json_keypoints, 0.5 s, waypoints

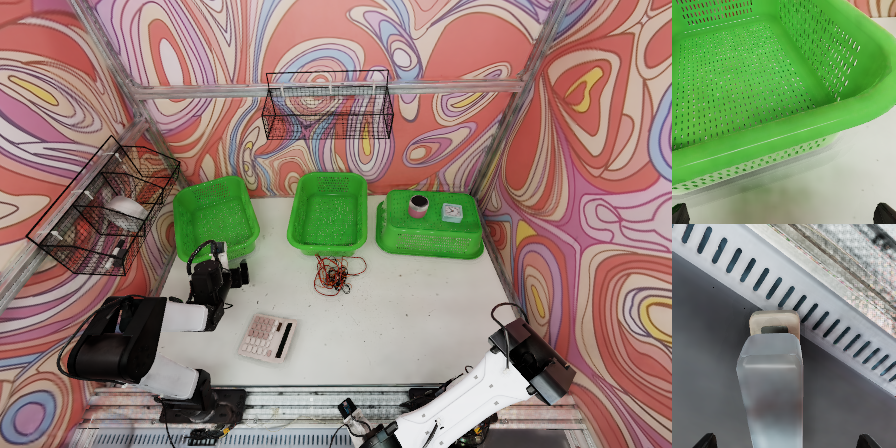R -110 -109 88, 1 -1 -100, 57 -82 1, 69. L 376 313 83, 90 12 -42, 10 -99 -8, 91. Camera -122 -52 853, 65 3 -76, 0 -100 -3
{"right": {"points": [-111.0, -108.5, 208.0, -135.2, -72.8, 87.5, -84.3, -145.8, 88.5]}, "left": {"points": [267.8, 298.0, 133.6, 381.1, 258.0, 78.7, 370.0, 367.7, 87.2]}}

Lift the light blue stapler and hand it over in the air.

{"right": {"points": [-104.5, -95.3, 182.4, -130.9, -62.5, 61.7, -76.3, -131.2, 63.0]}, "left": {"points": [267.9, 298.0, 133.7, 381.2, 258.0, 78.8, 370.0, 367.7, 87.3]}}
